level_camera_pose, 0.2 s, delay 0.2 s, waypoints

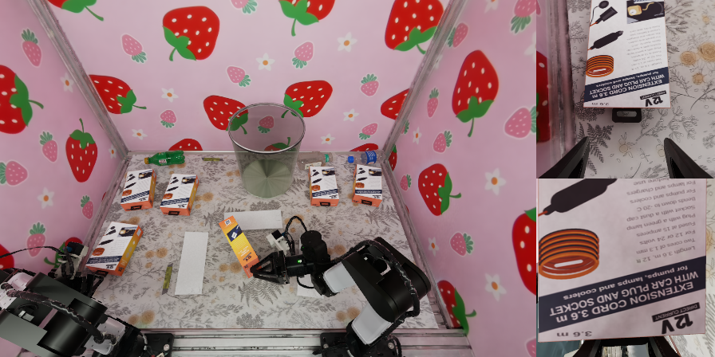R -32 776 289, -98 17 -10, 17 99 3, 38. L -532 809 284, 9 82 56, 99 0 -16, 72. Camera 885, 0 77 63, 100 0 0
R492694322402517490517599503038 L367702321509582556599500484072

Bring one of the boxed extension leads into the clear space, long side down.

R492701323402518491518598503026
